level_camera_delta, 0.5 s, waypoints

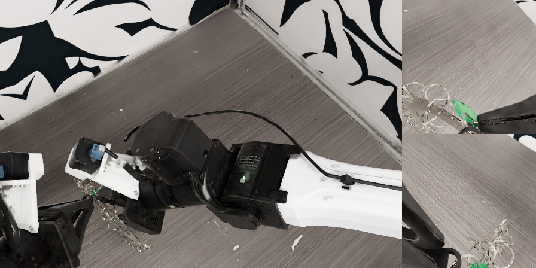R -135 537 214, -81 58 12, 15 0 99, 2. L -167 526 190, 37 56 74, 90 -42 -13, 17. Camera 753, 0 86 50, 100 0 0

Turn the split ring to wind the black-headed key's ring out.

R500500500500500500498 L500500500500500500484
